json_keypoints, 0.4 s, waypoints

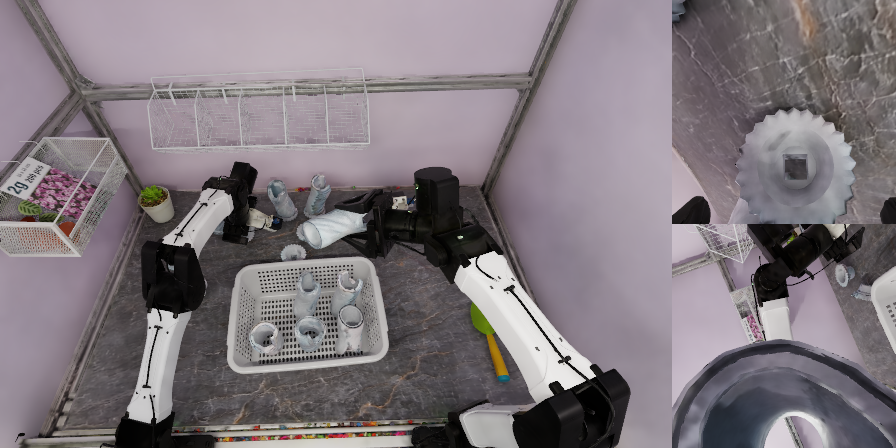R 322 -74 358, 38 87 -30, -40 -13 -90, 58. L 562 211 67, 35 15 -92, -93 16 -33, 88. Camera -116 -50 876, 64 -1 -77, -3 -100 -1
{"right": {"points": [275.5, -179.2, 394.3, 337.5, -69.2, 393.6, 305.9, -79.6, 322.9]}, "left": {"points": [519.1, 192.7, 177.5, 511.1, 219.6, 48.9, 612.0, 202.6, 84.7]}}

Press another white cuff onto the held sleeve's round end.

{"right": {"points": [275.3, -179.1, 394.2, 329.2, -72.0, 374.9, 314.2, -76.9, 341.4]}, "left": {"points": [524.9, 191.6, 157.3, 515.3, 217.3, 28.4, 617.0, 201.4, 63.5]}}
